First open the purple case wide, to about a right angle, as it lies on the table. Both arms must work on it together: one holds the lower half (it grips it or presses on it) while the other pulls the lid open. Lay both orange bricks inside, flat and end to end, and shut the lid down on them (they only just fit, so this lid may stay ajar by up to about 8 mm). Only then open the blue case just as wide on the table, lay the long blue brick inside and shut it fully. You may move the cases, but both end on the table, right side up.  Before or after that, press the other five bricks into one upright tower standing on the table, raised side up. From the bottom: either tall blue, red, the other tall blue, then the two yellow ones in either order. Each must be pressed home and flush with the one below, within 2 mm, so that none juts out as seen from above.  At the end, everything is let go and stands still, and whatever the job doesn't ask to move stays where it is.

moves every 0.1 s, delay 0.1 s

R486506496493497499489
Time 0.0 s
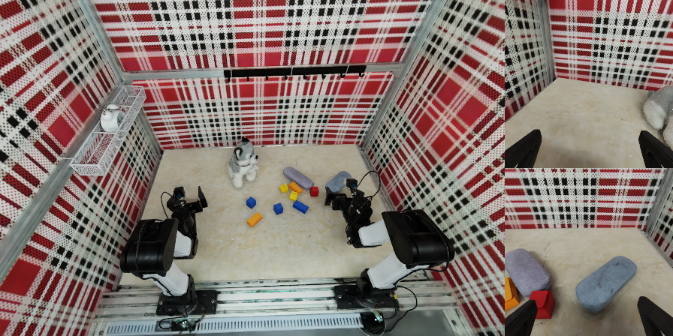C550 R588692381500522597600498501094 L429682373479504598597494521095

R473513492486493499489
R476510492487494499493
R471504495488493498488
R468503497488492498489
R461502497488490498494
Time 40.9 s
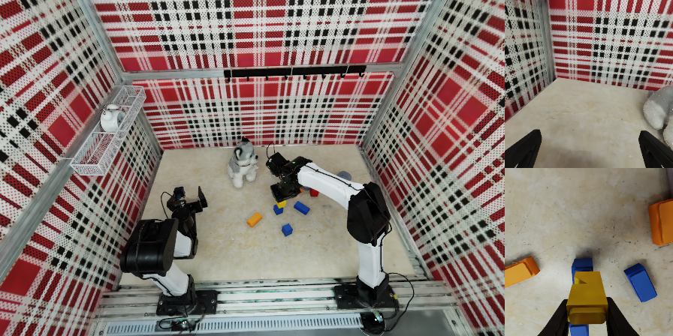C550 R525695369493598519593500537031 L429682373479504598597494521095

R499502499
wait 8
R499504499
R497506499499499500490
R495508498
R495510498
R495511498
R495511497
R496511497
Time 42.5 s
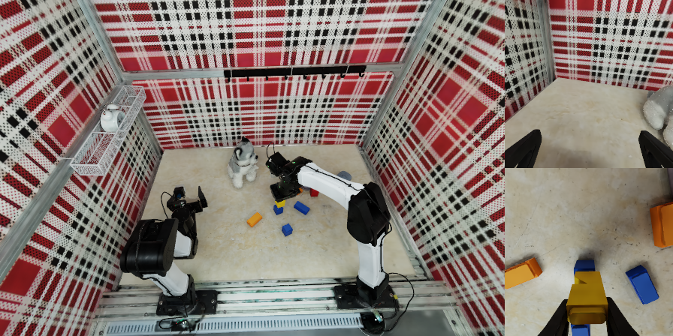C550 R524695370491598519593501537031 L429682373479504598597494521095

R497511496
R498511497
R498511497
R498511497
R499511497
R499510498
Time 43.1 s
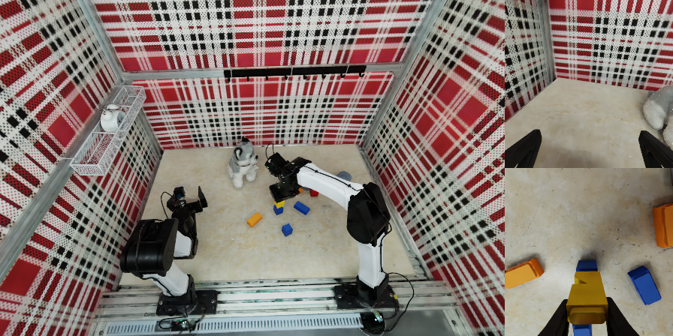C550 R524695369491598519593501538031 L429682373479504598597494521095

R500508499
R500504500
hold
hold
hold
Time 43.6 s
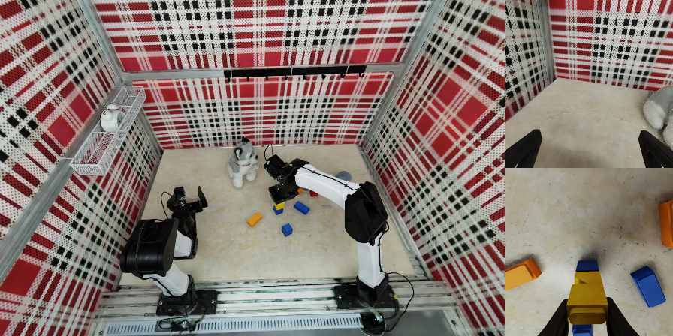C550 R523698369492598518593501538031 L429682373479504598597494521095

R500501500
R500503500
R500505500
R500506500
R503512495498499498490
R506519491495499497490
R510524487492499494490
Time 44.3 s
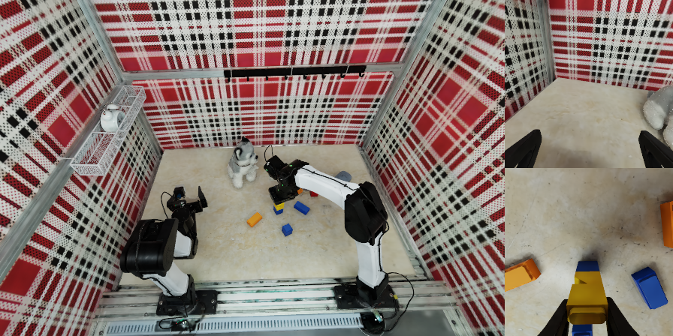C550 R523699369492598518593501538031 L429682373479504598597494521095

R513531482489499492490
R520542474484499489490
R525552466480499485490
R525551467480499486490
R524550468481499486490
R516535479487499490490
R509521489493500495490
R505510495497500497490
R500498502502499501490
R501494501
R501490500
R505487502
R509484503
R509484503
R506485502
R506485502
R505485502
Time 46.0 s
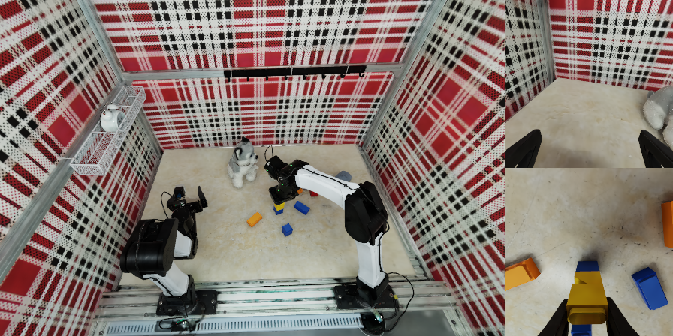C550 R524699369492598517592501538031 L429682373479504598597494521095

R505485502
R505485502
R504485503
R501486503
R499488502
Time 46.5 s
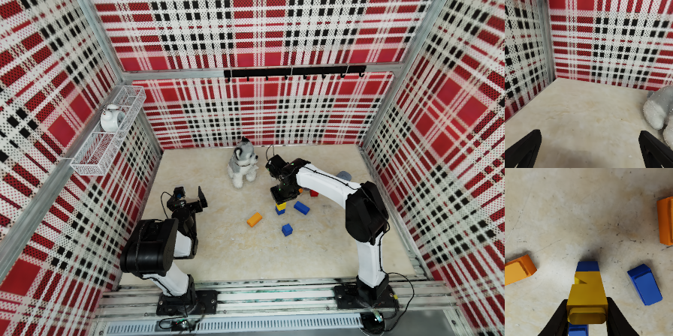C550 R525697369493598516592500539031 L429682373479504598597494521095

R498493502
R499498501
R499502500
R499503500
R499503500
R499503500
R500503500
R500502500
R500503500
R500503500
R500502500
R500503500
R500503500
R500503500
R501503499
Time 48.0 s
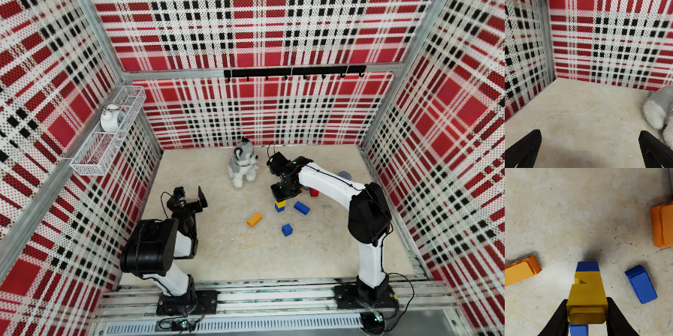C550 R525694370491598519592501539031 L429682373479504598597494521095

R500503499
R509492499497502498490
R518482499496504497490
R528475506497507498490
R535473514498509499490
R530479511499507499490
R531481512499507499490
